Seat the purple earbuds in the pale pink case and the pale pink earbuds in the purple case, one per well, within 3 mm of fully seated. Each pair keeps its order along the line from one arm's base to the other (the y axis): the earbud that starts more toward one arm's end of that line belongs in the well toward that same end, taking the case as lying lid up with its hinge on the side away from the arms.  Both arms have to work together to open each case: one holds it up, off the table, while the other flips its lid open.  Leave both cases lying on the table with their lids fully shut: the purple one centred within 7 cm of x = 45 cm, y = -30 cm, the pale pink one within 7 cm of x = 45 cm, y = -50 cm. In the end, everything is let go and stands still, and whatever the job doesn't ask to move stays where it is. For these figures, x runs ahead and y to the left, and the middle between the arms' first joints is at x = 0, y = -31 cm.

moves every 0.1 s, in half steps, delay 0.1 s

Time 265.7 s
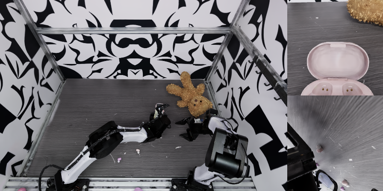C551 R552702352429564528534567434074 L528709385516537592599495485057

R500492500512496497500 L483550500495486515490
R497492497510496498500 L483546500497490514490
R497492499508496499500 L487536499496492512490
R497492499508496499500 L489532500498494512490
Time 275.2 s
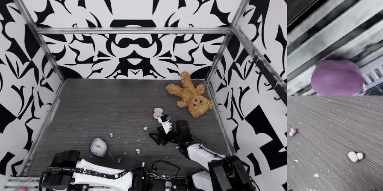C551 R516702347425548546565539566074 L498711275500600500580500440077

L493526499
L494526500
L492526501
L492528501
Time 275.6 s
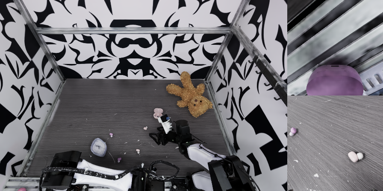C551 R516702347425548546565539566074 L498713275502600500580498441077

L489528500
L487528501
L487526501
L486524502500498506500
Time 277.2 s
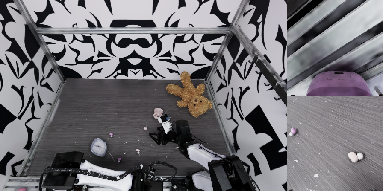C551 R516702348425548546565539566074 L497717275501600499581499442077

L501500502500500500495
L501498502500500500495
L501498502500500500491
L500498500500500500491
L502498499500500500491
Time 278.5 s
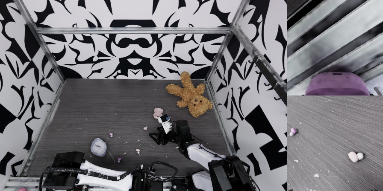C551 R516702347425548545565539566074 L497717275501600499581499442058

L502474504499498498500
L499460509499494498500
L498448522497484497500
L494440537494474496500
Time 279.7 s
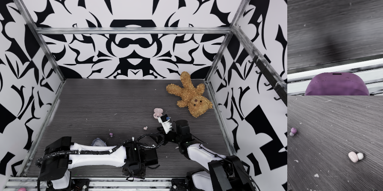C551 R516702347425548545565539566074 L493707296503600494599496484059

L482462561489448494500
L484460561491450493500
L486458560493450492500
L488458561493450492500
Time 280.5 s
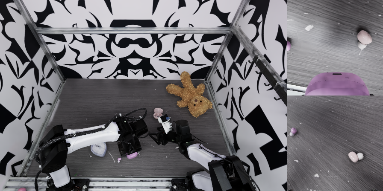C551 R516702347425548545565539566074 L487703319510599489592495538059

R470498495518492501500 L486474560490450496500
R458498493528488504500 L487480559488450496500
R449504491538486502500 L487484559488450496500
R445504492545486503500 L486490560486448497500
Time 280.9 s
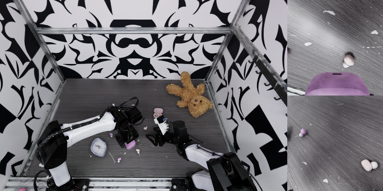C551 R510701345420544542558535573074 L485699330516598490579494561059

R444492499552488505500 L485492554487450499500
R450482505552492507500 L491492547488456498500
R460474512551496509500 L494492537488464498500
R478472515542500507500 L498494520490476497500
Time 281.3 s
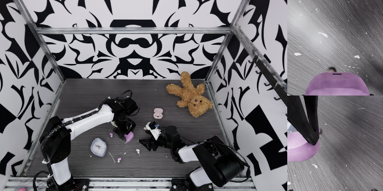C551 R500704342415536539549524584074 L482699340519598490562496579059

R486476512535502507500 L498494516492480497500
R489478509532502504500 L498494512493482499500
R488490503527500502500 L500494515493482499500
R490494502522500502500 L499494518493482499500
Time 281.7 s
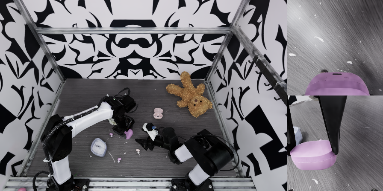C551 R495701343413527541545513588074 L481699344520597490553498585059

R491494504520502502500 L498496516495484498500
R490496502520502502500 L497496514495484498500
R491494504520502502500 L499494513495486498500
R496492506518502501500 L500494511495488498500
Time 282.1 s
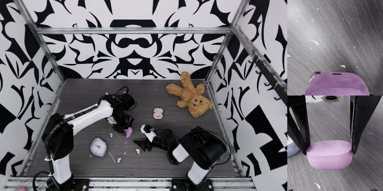C551 R492701341411524539542507590074 L480700347521597490547499588059

R501490508515504500500 L503494507495492498500
R504492509512506502500 L503494501495494498500
R504494509509506501500 L502494499497496497500
R504496509507506501500 L501494497
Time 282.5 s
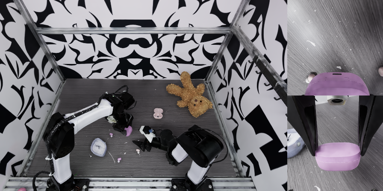C551 R492701341411522539541504591074 L480700348521597490544499590059

R506498509506506500500 L501494497
R505500507504506500500 L501494497
R503502503 L501496497
R503504501 L499496498
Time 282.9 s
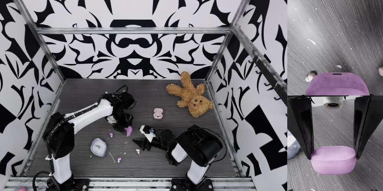C551 R492700342411520542543502590074 L480700348522597489543500590059

R504504498 L500496500
R503502497 L500496500
R503504497 L500496500
L500496500
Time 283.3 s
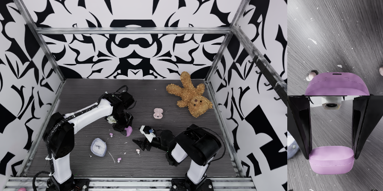C551 R492700342412520542543501590074 L480699348522597489543501590059

L501496502
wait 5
R494500502499500498500
R489500505498498496500
R479502511498498494500
R466500516497496493500
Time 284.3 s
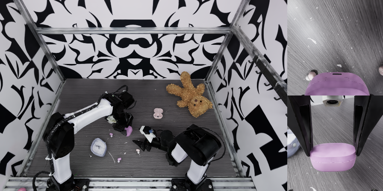C551 R492701342412522542543502590074 L481699348522597489543500590059

R459500521497496493500
R460504518497498493500
R473508513495498493500
R478512509495500493500
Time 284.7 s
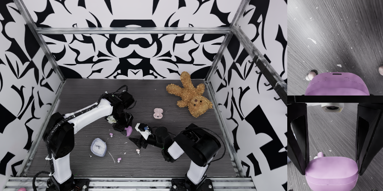C551 R486700345412523541542501591074 L481699348522597489543500590059

R480516510495500493500
R478516509496500495500
R482514509
R484512509
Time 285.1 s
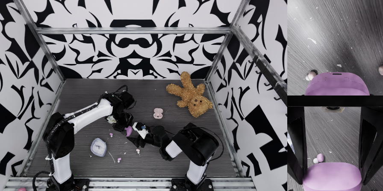C551 R484701346412525541542501591074 L481699348522597489543500590059

R482510509
R480508508
R481508508
R483504507
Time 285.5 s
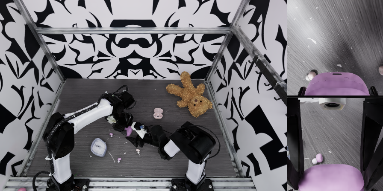C551 R482702347412525541542501591074 L481699348522597489543500590059

R487504505
R489502505
R493504503
R493504503
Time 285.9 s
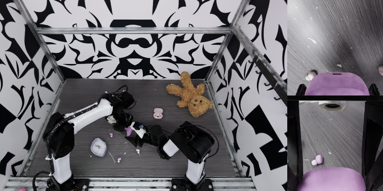C551 R481702348412525541542500591074 L481699348522597489543500590059

R493504503
R493504503
R493502503
R496504500
hold
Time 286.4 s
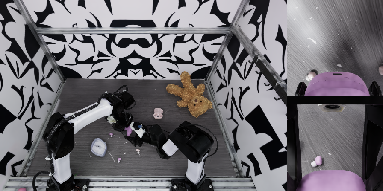C551 R480702348412525541542500591074 L481699348522597489543500590059

hold
hold
hold
R500498500500500500492
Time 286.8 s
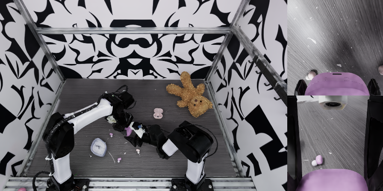C551 R480703348412526540542501591074 L481699348523597489543500590059

R500498500500500500492
R500498500500500500484
R501498502500500500484
R501496502501500502484
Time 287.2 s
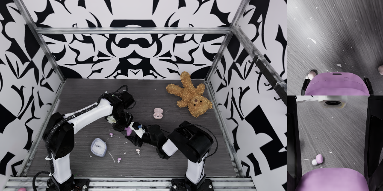C551 R480703348412527540542501591059 L481699348523597489543500590059

R500496500501500502484
R500496500501500502492
R500496500501500502492
R500496500501500502492 L500500500497500497500
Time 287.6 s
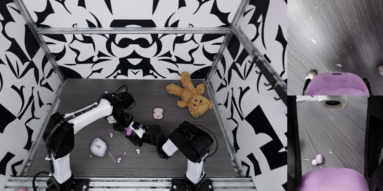C551 R480703348412527540542501591058 L481699348523597489543500590059

L500498500495500493500
L498496501491500484500
L497496499489500479500
L497496499485500469500
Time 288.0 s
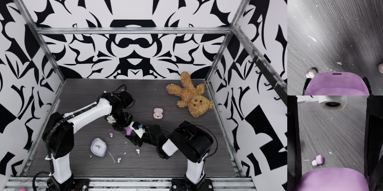C551 R480703348412526540542502591058 L480698348526596487543501590059

L496498500483500464500
R502504499 L496500500482500460500
R502506499 L496500500481500458500
R502506499 L496502500481500458500
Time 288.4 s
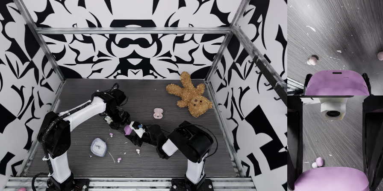C551 R480702348412525540542502591058 L480697348543588479543500590059

R502506499 L494502502481502458500
R502506499 L494502502481502458500
R503508501 L494504502480502456500
R504512498496500495490 L494510500478502457500
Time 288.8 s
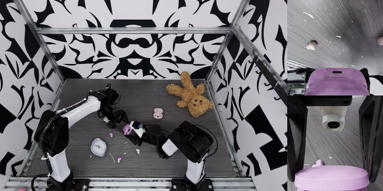C551 R479701348412523540542500591058 L478695349560575472543499590059

R505518496493500494490 L496514500476502456500
R504520494493500494490 L496516500476502458500
R504518494493500494490 L495516498478500462500
R504514494494500496490 L495514498481500469500
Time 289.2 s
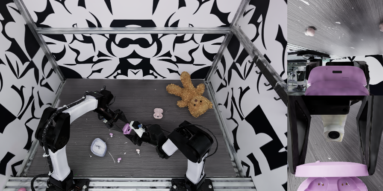C551 R479701349412523541542500591058 L478694350573559466543498590059

R505512496496500495490 L495514498486500476500
R505510496 L497512497489500483500
R503510497 L497512497490500487500
R502508495 L497512497492500490500
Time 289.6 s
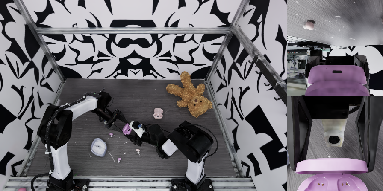C551 R480701349412524541542500591058 L477695350578551464543498590059

R502510495 L497512497492500490500
R502508495 L497512497493500492500
R503508497 L497510497493500494500
R501504497 L497508497
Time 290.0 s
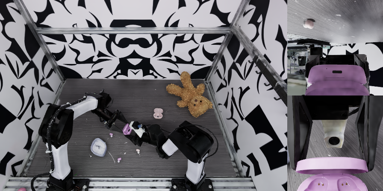C551 R480702348412526541542500591058 L477695350580548462544498590059

L497504497
L497504497
L497504497
L497502499
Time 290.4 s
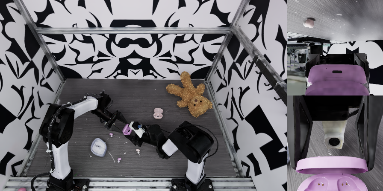C551 R480702348412526540542500591058 L477696349580546462544499590059

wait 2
L499502498499500503516
L498502501499500503516
R497490503 L502502499499500503510
R485458517514500514490 L509502494
